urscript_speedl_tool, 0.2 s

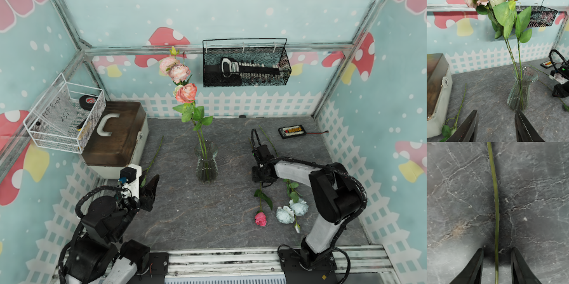R 227 875 477, 2 94 35, 100 -1 -2, 32. L -190 576 311, 31 17 93, 95 0 -31, 39. Camera 889, 1 79 62, 100 -1 0

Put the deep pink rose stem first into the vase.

speedl(in_tool([0.002, -0.003, 0.001, 0.02, 0.01, 0.02]), a=5) # right
rq_move(223) # right
speedl(in_tool([0.000, 0.000, 0.000, 0.00, 0.00, 0.00]), a=5) # left
rq_move(150) # left
